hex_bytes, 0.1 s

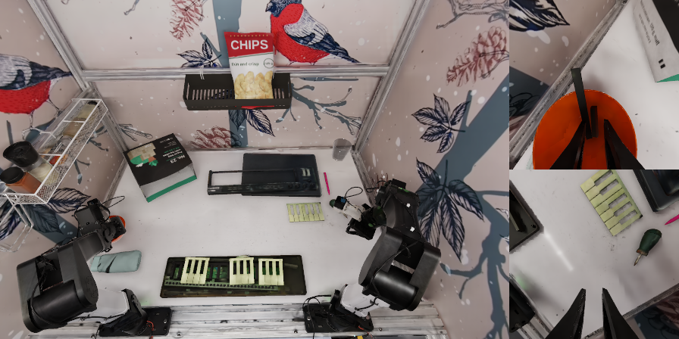R 327 762 385, -28 94 19, 56 0 83, 20. L -529 819 420, -34 75 57, 86 0 52, 21. Camera 874, 0 76 65, 100 0 0

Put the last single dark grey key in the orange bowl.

800800800800800800C79800800800800800800C13
